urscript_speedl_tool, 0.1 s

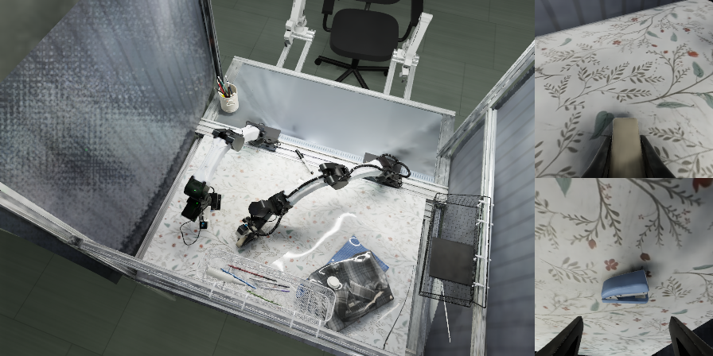R -254 1383 564, 0 98 20, -100 -1 2, 80. L -104 1433 415, -61 50 -61, -70 2 72, 22. Camera 1448, 0 89 45, 100 0 0

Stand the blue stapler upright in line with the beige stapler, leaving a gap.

speedl(in_tool([0.000, 0.000, 0.000, 0.00, 0.00, 0.00]), a=5) # right
rq_move(30) # right
speedl(in_tool([0.001, 0.005, 0.004, 0.00, 0.00, 0.00]), a=5) # left
rq_move(207) # left
